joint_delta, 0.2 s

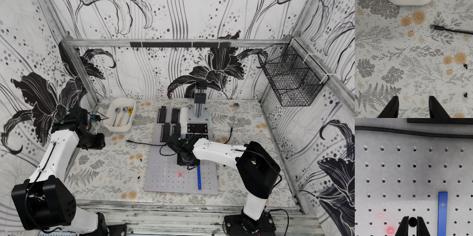R joints 46 102 69 -48 15 53, 274 -82 70, 31 -7 -95, -13 -99 2, 9. L joints 6 87 77 -61 5 12, 334 328 176, 34 -4 -94, -12 -99 0, 38. Camera -128 -11 869, 65 -3 -76, -7 -100 -2

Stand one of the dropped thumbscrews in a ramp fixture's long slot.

R521551562551582531496 L500500500500500500501
